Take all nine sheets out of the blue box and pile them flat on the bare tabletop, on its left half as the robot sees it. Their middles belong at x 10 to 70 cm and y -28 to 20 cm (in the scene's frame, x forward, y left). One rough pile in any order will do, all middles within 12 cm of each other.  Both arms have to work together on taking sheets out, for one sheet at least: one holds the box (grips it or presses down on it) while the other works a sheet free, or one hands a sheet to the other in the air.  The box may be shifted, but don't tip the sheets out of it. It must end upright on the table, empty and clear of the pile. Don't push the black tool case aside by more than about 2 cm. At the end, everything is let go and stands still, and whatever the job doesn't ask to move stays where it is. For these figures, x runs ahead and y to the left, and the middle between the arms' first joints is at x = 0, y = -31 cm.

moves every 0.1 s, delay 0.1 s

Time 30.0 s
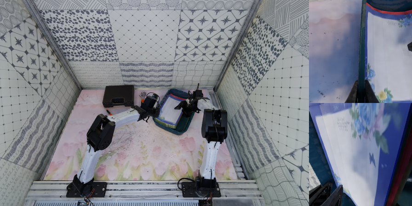C552 R542715399439574527563567461056 L505710397541571557589481460008

R497481505506499502492
R497484505505499502492
R499491504504499501492
R500498503502499500492
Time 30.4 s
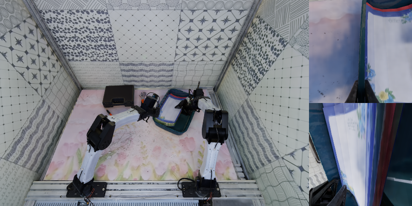C552 R541710401437571530562570465044 L505710397541571557589481460008

R500502501501500499492
R501502501500500499492
R501503501500500500492
R500503501500500500492
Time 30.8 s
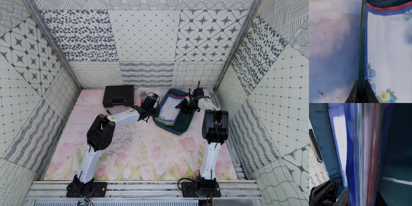C552 R541710401437571530562570466032 L505710397541571557589481460008

R501503501500500500492
R501503500499500500492
R500503500499500500492
R500503500499500500492
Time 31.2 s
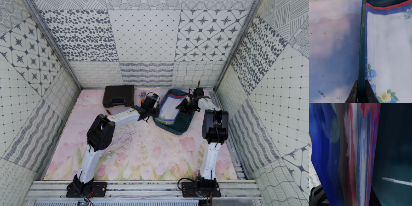C552 R541710401437571531563570466020 L505710397541571557589481460008

R500503499499500500492
R501503499499500500492
R500503499499500500493
R500503499499500500495
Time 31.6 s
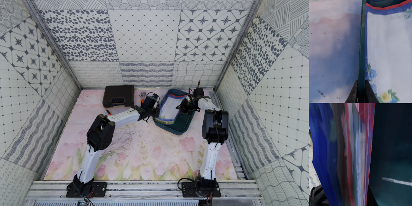C552 R541710401437571531563570466016 L505710397541571557589481460008

R500503499499500500495
R505487497499500500506
R510472495500500501500
R517454490501500505500
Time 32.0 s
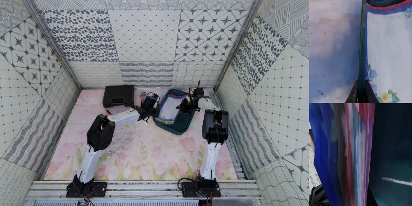C552 R541708401437571530563570467016 L505710397541571557589481460008

R522440485503500508500
R526427481505500511500
R525420479507500513500
R521419477507498515500
